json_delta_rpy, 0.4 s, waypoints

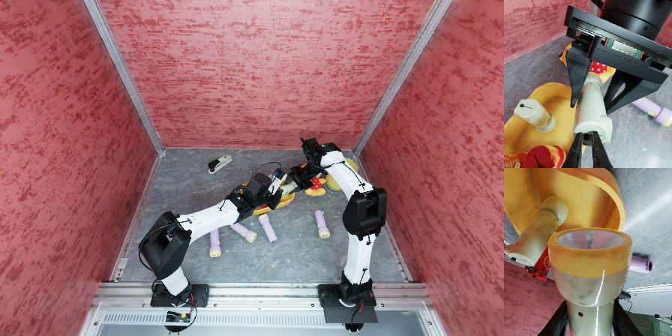R 372 -110 162, -9 54 -84, -83 -51 -24, 36. L 340 -65 191, 56 -66 -50, -74 -67 5, 7. Camera -114 61 901, 63 -2 -78, 0 -100 2

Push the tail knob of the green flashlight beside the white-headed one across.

{"right": {"position": {"x": 20.4, "y": 11.8, "z": 6.7}, "rotation": {"roll": 3.0, "pitch": -4.6, "yaw": -0.6}, "grip": 0.00}, "left": {"position": {"x": -37.1, "y": -22.8, "z": 6.1}, "rotation": {"roll": -2.5, "pitch": 1.8, "yaw": -8.3}, "grip": 0.07}}
